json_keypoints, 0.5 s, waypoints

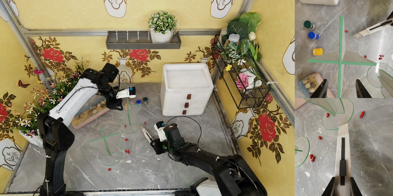R 252 -120 63, 46 54 -70, 42 -83 -37, 25. L 396 48 208, 11 -35 -93, -99 -11 -8, 43. Camera -138 -71 894, 64 -2 -76, -2 -100 1
{"right": {"points": [197.4, -185.8, 148.0, 242.7, -101.9, 71.7, 261.5, -138.9, 55.3]}, "left": {"points": [382.4, 90.1, 319.4, 364.5, 44.2, 205.5, 427.2, 51.5, 210.3]}}

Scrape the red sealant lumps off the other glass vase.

{"right": {"points": [197.4, -185.8, 148.0, 248.0, -112.1, 67.3, 256.4, -128.7, 59.9]}, "left": {"points": [394.9, 81.8, 288.6, 368.7, 40.9, 174.4, 432.1, 46.9, 175.5]}}
